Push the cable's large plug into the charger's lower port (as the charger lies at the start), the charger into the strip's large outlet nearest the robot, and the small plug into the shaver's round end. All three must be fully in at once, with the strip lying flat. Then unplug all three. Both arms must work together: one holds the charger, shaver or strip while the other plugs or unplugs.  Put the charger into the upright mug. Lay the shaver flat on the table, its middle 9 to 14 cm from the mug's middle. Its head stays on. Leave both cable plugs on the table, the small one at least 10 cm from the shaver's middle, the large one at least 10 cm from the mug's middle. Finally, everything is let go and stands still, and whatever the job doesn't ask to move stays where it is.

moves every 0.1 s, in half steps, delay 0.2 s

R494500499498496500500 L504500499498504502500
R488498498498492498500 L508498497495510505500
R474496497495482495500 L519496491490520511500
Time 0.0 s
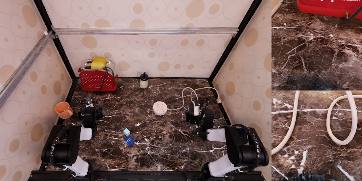C550 R597707378507549587598481502094 L426702379470542586595514527094

R460492497493474493500 L528494486487530518500
R448486497491466493500 L535492480485540522500
R439480500493460493500 L539498479480544526500
R437480500491458493500 L543502478478548527500
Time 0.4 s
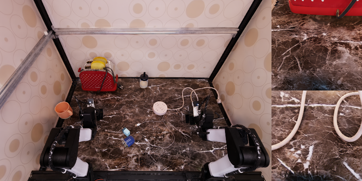C550 R594708376501553585597479512094 L429700378477543587597520515094

R436482495489458492500 L542506475476548529500
R434486493489456490500 L542506475476548529500
R435486491489456490500 L540504475476548529500
R435486489489456490500 L539498479476550527500
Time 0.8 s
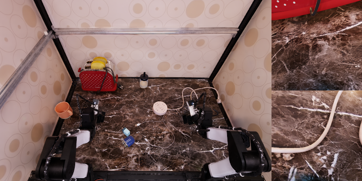C550 R586705376488557581592476530094 L436700375492550586594532491094

R435486489487456492500 L541492481478550527500
R435484489489456492500 L541490481480550528500
R435484487487456492500 L541494479478550527500
R436486483487456492500 L544496476478550527500
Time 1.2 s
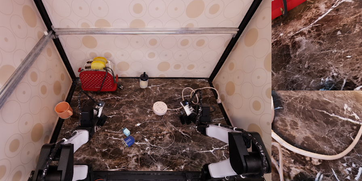C550 R577704376475562574583474549094 L441699372504558581585541466094

R436488483487456492500 L544494476478550527500
R438492482485456492500 L546492474478552525500
R438498480483456492500 L548492472478552525500
R438502480481456491495 L546492472478552525500
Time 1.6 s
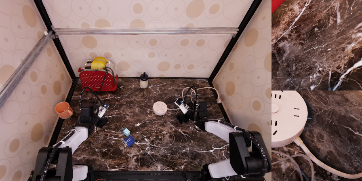C550 R569701375464566566570472566094 L446699370513567573569546444094

R439508476481458491495 L546496470478552525500
R439512476481458491490 L545502468476552525492
R439514474481456493492 L545510466474552525492
R439516476481456493489 L545516466474552527491
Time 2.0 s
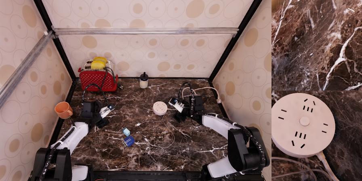C550 R560700375457572554555473579086 L453696367521575563548549427090

R441516474481456493493 L543516465474552527495
R439516474481456493490 L541514465474550525493
R441518472481456493493 L539512465476550525495
R441518470481458491489 L537512465476550525493
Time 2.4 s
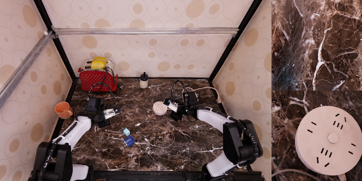C550 R552702374451577540536476590072 L459698364524584549522544413080

R444518468481458491492 L535512462474550527495
R444516468481458493489 L533512464474548527493
R445516470481458493493 L531512464476548529495
R446518468479458493490 L527512461476548529492
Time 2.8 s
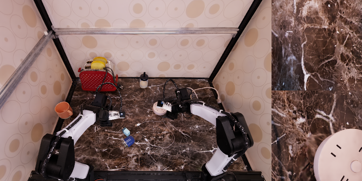C550 R543704373449582526517480596058 L466699361525590535495537407071

R446518465479456493493 L525512461474546531495
R447518463477456493489 L523512461474546531493
R449518461477458491493 L523512461474546531495
R451516459477458491490 L520512458474546529493
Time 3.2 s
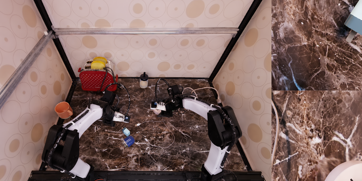C550 R535706373449585512497484599045 L472700358520596521469527409062

R457516458477462491493 L516510460476542529495
R469512460477470493500 L507508463479534523500
R477512461478474495500 L505506466481528522500
R483510461478478495500 L500504470481524520500
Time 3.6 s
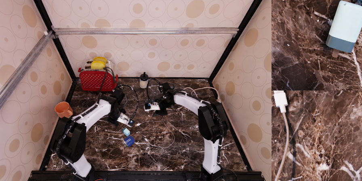C550 R527707373452588500478488597035 L478702356512599511448516416055

R481510463480480495500 L502504472483522518500
R480510465480480495500 L501504474484520516500
R484508466482484498500 L498504473484518514500
R486508466482484498500 L499502476484516514500
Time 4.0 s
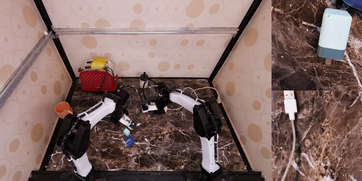C550 R524708372454589493469492595035 L479702354507600506439509421055

R486508466480484497500 L500502474484518516500
R488506470482488498500 L499502476486514514500
R492506469482492498500 L495502477488510511500
R498504467484494498500 L489502478489506509500
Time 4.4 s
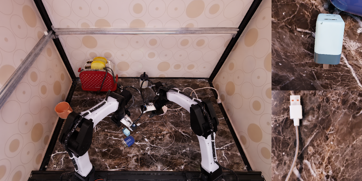C550 R522709372456589489464493593035 L481703353503600503434504425055

R498504469484496498500 L489500480491504509500
R498502473486496500500 L489500480491502507500
R497504475486496500500 L490500483491502507500
R497504477488498500500 L492500483491502507500
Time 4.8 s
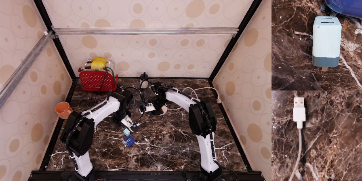C550 R522709370457589487463496593035 L481703352502600502433503426055

R498504484490498501500 L495500489493502505500
R500500488 L497500494
R501500496
R500500500
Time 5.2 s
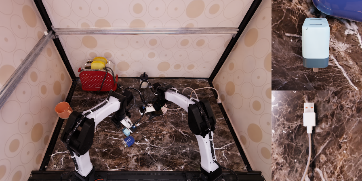C550 R521710368457588481461501592035 L480703351499600498432498427055

hold
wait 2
L504504501504500503500
L506508499509500507500
L513516494518500517500
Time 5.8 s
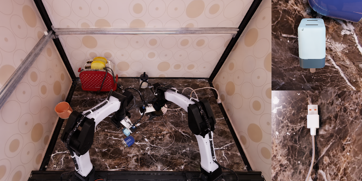C550 R521710367457588481461501592035 L480703350499600498432498427055

L517524490525498524500
L516532488532494531500
L513530496536490531500
L508534503535488527500
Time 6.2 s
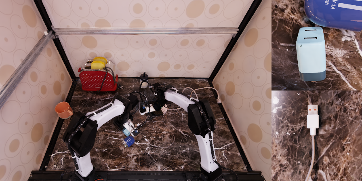C550 R521710367457588481461501592035 L483706347488599506428495430055

L503540506530488520500
L497548508520488513500
L497550508515490506500
L499542510512492502500
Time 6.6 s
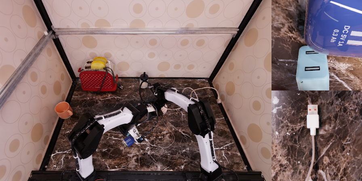C550 R521710367457588481461501592035 L485711345476595517429495429055

L501532508510494499500
L501520506508494497500
L499514504506494499500
L498510502504496499500
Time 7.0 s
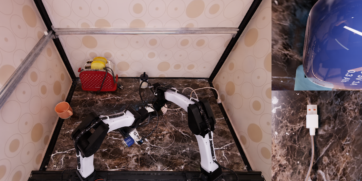C550 R521710367457588481461501592035 L485716346474595520431496428055

L496510499
L496510499502496500460
L496510499502496500460
L496506499502496500464
